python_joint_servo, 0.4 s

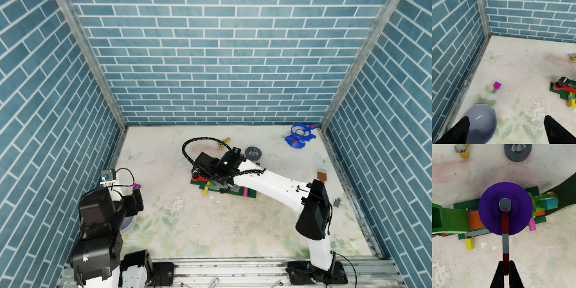R joints 58 116 110 -77 30 78, 291 1 183, 48 -17 -86, -37 -93 -1, 6. L joints 13 28 54 -57 2 1, 185 343 292, 84 16 -52, 19 -98 0, 83. Camera -126 62 903, 64 -1 -77, -1 -100 1
right.servo_j([1.011, 2.032, 1.917, -1.338, 0.529, 1.359])
right.gripper.move(0.006)
left.servo_j([0.225, 0.492, 0.942, -0.995, 0.028, 0.017])
left.gripper.move(0.083)

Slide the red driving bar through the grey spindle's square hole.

right.servo_j([1.013, 2.025, 1.895, -1.324, 0.531, 1.341])
right.gripper.move(0.000)
left.gripper.move(0.082)
